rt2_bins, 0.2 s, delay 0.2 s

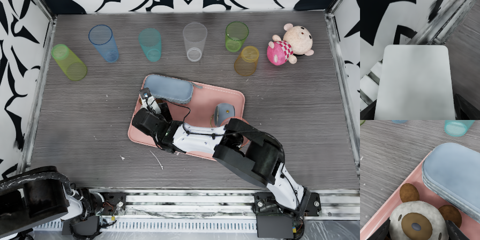R 318 135 27, 69 33 -64, 41 -91 -2, 61. L 23 528 26, 53 38 -76, 60 -80 2, 89. Camera 2 1 873, 31 3 -95, 0 -100 -3

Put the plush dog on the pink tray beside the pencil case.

0 127 128 128 128 128 129 102 128 128 128 128 128 128 0
